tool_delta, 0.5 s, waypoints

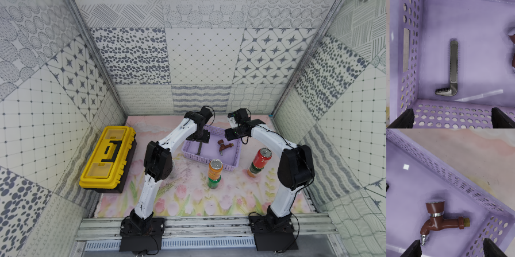R 233 752 568, -14 88 46, 95 0 30, 60. L 36 752 530, 7 97 24, 98 -2 -21, 76. Camera 891, 1 77 63, 100 -1 0

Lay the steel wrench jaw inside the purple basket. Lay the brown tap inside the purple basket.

R488524491498500505527 L486496496502496500511
